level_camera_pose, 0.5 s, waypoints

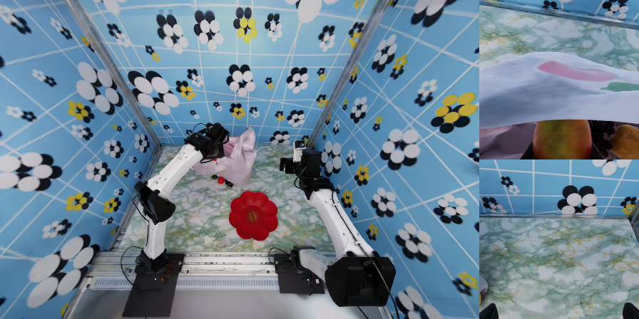R 251 545 444, -1 50 86, 100 0 1, 92. L -133 560 503, -8 81 59, 99 -2 17, 37. Camera 799, 0 77 64, 100 0 0
R563636361499550586600500501092 L467640376492581559599498517037

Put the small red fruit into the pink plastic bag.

L447667386464578552593528522000
